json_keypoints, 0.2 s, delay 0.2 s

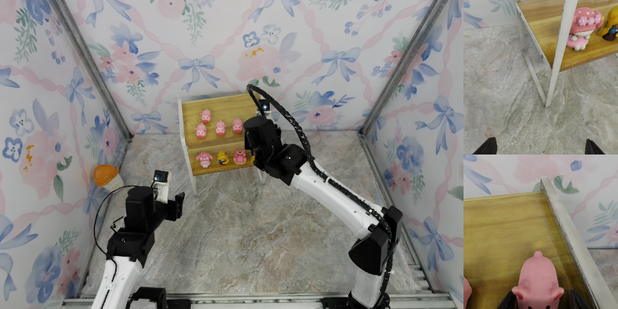R 464 -22 345, 94 -2 -35, -1 -100 1, 40. L 301 261 216, 83 -19 -53, -22 -97 0, 69. Camera -79 63 907, 61 1 -79, -1 -100 -2
{"right": {"points": [351.4, -20.1, 387.5, 464.0, 8.2, 344.9, 463.3, -52.1, 345.6]}, "left": {"points": [201.9, 283.6, 279.1, 291.2, 217.4, 215.6, 311.2, 304.6, 215.8]}}

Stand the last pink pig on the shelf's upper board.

{"right": {"points": [294.3, -29.4, 411.3, 405.7, 1.8, 367.4, 406.4, -58.9, 368.1]}, "left": {"points": [201.9, 283.5, 279.2, 291.1, 217.2, 215.5, 311.3, 304.7, 215.9]}}
